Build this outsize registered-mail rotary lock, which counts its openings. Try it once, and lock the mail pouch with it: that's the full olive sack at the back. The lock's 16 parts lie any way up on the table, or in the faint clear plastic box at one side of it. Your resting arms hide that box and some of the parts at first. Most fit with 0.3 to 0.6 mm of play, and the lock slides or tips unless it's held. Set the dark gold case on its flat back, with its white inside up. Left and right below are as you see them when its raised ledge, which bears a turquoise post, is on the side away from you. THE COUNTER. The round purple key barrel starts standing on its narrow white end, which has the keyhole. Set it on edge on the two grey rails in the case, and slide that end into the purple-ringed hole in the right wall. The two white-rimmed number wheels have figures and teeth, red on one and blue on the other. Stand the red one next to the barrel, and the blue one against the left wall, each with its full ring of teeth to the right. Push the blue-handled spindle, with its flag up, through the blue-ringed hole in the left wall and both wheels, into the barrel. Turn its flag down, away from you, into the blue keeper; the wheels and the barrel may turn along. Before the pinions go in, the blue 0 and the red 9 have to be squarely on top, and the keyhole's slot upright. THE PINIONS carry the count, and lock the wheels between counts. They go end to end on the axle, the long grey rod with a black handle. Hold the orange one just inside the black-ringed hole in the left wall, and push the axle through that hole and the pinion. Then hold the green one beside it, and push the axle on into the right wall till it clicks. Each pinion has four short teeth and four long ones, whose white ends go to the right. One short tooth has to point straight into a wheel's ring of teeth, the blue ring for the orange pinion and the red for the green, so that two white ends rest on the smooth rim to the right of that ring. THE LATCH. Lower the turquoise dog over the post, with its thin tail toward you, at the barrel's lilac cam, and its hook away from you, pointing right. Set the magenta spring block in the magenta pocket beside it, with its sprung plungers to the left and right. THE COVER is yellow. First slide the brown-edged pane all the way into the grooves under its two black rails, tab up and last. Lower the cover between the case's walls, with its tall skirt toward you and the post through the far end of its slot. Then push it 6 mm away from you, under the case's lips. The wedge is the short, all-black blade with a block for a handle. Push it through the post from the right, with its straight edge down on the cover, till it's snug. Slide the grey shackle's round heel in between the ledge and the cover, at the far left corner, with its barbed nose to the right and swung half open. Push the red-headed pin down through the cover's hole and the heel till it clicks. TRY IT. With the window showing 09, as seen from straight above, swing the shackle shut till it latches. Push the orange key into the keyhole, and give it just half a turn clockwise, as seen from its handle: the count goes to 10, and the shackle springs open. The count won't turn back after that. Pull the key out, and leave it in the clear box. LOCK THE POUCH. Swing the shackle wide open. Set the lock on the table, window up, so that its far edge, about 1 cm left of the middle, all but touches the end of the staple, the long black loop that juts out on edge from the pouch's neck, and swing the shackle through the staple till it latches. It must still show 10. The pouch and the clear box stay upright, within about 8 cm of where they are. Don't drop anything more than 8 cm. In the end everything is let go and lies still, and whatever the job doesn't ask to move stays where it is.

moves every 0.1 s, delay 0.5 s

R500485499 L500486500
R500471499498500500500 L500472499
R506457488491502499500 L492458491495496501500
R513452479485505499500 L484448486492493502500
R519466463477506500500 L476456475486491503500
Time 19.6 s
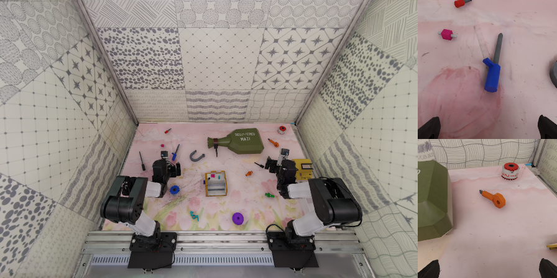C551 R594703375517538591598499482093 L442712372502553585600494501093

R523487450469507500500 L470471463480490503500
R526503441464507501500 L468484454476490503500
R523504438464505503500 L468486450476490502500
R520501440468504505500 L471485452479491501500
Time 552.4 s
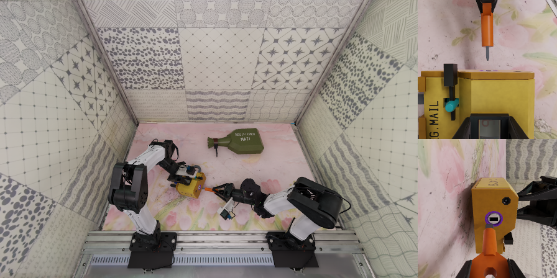C551 R504701328410530531472405511034 L473700339560577478466500406034

hold
R499501501
R498501501
R497501501
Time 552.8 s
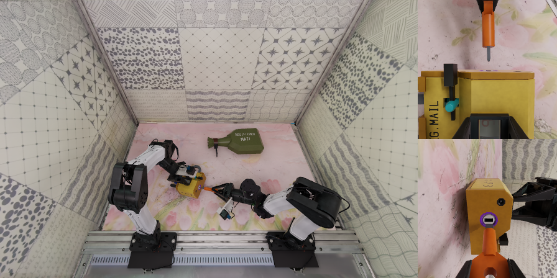C551 R504700328409528531473404510034 L473700339560577478466500406034

R497502501
R497502500
R497502500
R497501500
R498500500
hold
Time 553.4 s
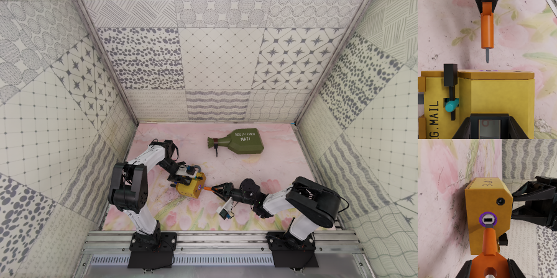C551 R503701329410528532473404510034 L473700339560577478466500406034

hold
R498500499
R497500500
R496501500
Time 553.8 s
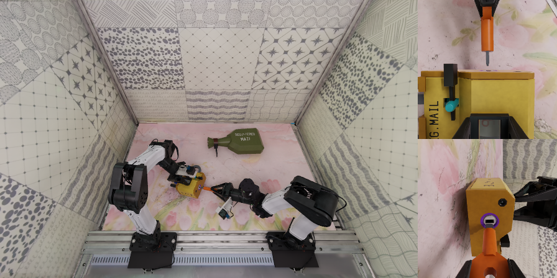C551 R503701329410529532473404510034 L473700339560577478466500406034

R497501501
R497502501
R497501501
R497501501
R497501501
R497501501
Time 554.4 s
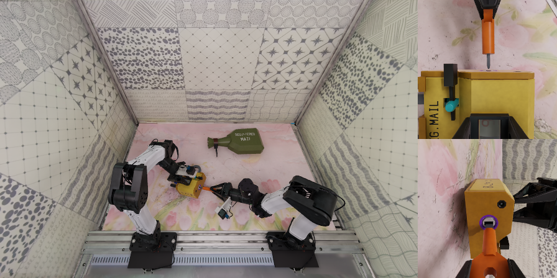C551 R502701329410529531473404510034 L473700339560577478466500406034

R497501501
R498501501
hold
hold
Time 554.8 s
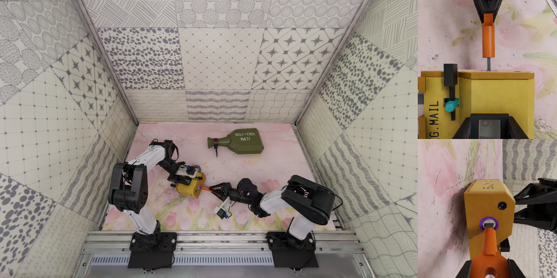C551 R501701329410529532473404510034 L473700339560577478466500406034

hold
hold
R499500500
R497500499
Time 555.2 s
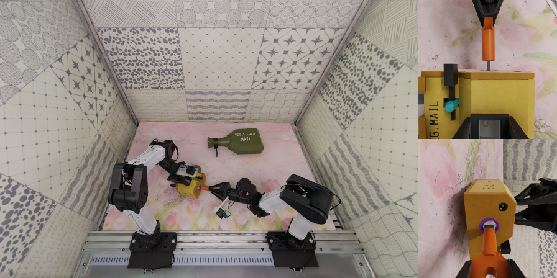C551 R500702330410529532473404510034 L473700339560577478466500406034

R496501500
R496501500
R496501501
R497501501
R497501501
R497500501
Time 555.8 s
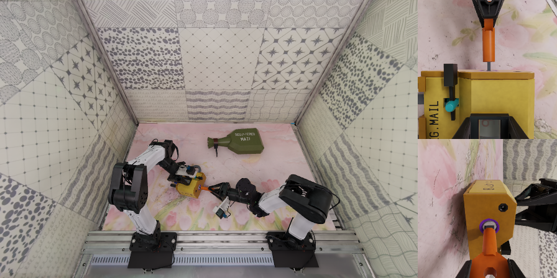C551 R499702330410529532473404510034 L473700339560577478466500406034

R497500501
R497500501
R496500502
R496501502
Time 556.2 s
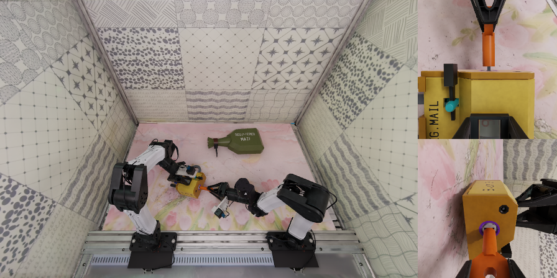C551 R498702330410529532473404510034 L473700339560577478466500406034

R497500501
hold
hold
hold
